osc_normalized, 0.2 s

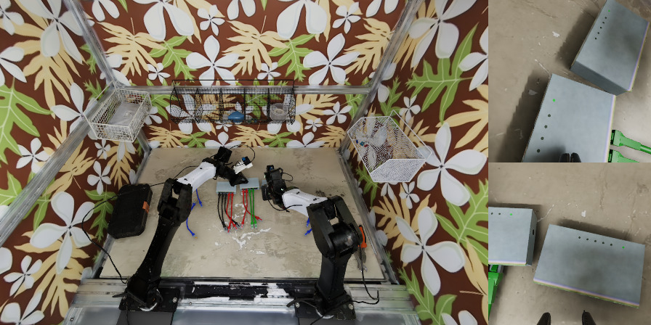R 443 -136 64, 63 11 -77, 17 -98 1, 24. L 505 -20 39, 8 -73 -68, -90 -35 27, 0. Camera -97 -48 886, 65 4 -76, 4 -100 -2

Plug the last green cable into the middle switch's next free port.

[0.001, -0.132, 0.003, 0.003, -0.006, 0.053, 0.49, -0.001, -0.010, 0.012, -0.008, -0.001, -0.010, 1.00]
